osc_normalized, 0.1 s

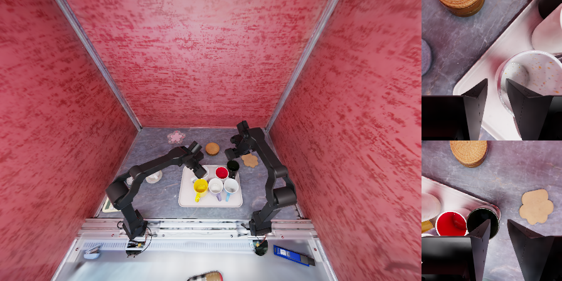R 351 -231 169, 20 8 -98, 38 -93 0, 25. L 311 20 86, 22 -25 -94, -74 -67 1, 26. Camera -52 -60 795, 64 -1 -77, 0 -100 1

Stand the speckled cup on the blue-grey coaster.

[0.000, 0.000, 0.000, 0.000, 0.000, 0.000, 0.40, 0.003, -0.001, -0.009, 0.000, 0.000, 0.000, 0.41]
